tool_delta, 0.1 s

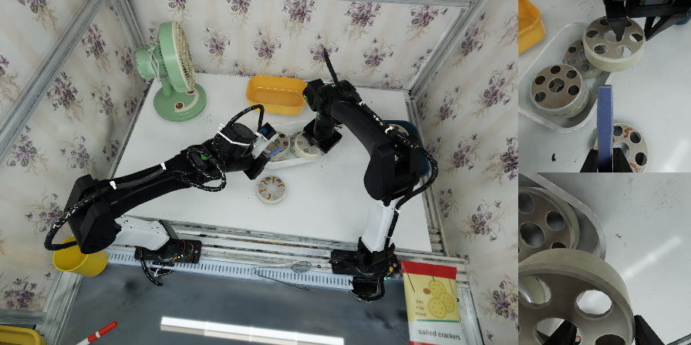R 194 760 516, 4 100 3, 69 -1 -73, 41. L 20 701 443, 61 64 47, 60 0 -80, 10. Camera 894, 0 87 49, 100 0 0

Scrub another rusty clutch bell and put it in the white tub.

R539450522508504498459 L488437473517501486490
